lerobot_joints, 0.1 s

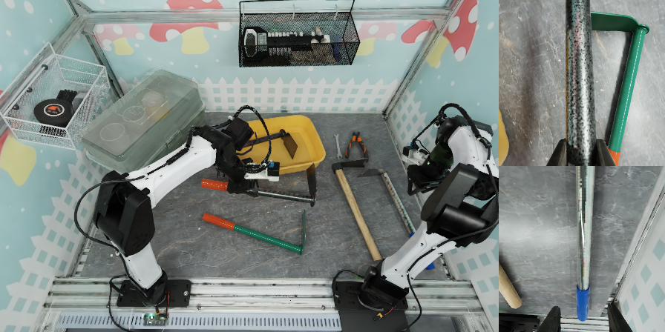R joints -30 106 92 -81 4 -38, 277 -476 131, -12 -3 -99, 14 -99 1, 34. L joints -37 100 85 -61 26 56, 257 23 153, -10 -49 -87, -99 9 7, 22. Camera -123 35 829, 57 0 -82, 1 -100 0
{"right_j1.pos": -29.6, "right_j2.pos": 106.4, "right_j3.pos": 91.8, "right_j4.pos": -80.6, "right_j5.pos": 4.0, "right_j6.pos": -38.0, "right_grip.pos": 36, "left_j1.pos": -36.7, "left_j2.pos": 100.4, "left_j3.pos": 85.5, "left_j4.pos": -61.4, "left_j5.pos": 26.5, "left_j6.pos": 55.6, "left_grip.pos": 23}

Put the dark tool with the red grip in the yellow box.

{"right_j1.pos": -29.6, "right_j2.pos": 106.4, "right_j3.pos": 91.8, "right_j4.pos": -80.6, "right_j5.pos": 4.0, "right_j6.pos": -38.0, "right_grip.pos": 37, "left_j1.pos": -33.2, "left_j2.pos": 111.6, "left_j3.pos": 103.9, "left_j4.pos": -66.2, "left_j5.pos": 24.6, "left_j6.pos": 51.6, "left_grip.pos": 0}
